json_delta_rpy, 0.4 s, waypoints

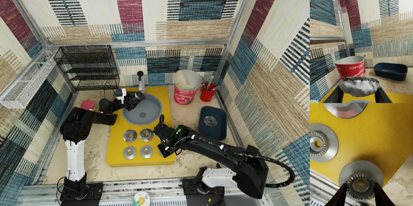R 157 -127 109, 20 15 -97, 52 -85 -2, 42. L 426 9 237, 20 -94 27, -95 -25 -16, 45. Camera -147 -75 853, 64 -1 -77, -4 -100 -2

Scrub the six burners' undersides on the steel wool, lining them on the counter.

{"right": {"position": {"x": 19.4, "y": 10.2, "z": -28.7}, "rotation": {"roll": -1.2, "pitch": -1.9, "yaw": -1.3}, "grip": 0.77}, "left": {"position": {"x": -0.3, "y": -0.1, "z": -0.1}, "rotation": {"roll": 0.1, "pitch": 0.0, "yaw": -0.1}, "grip": 0.44}}
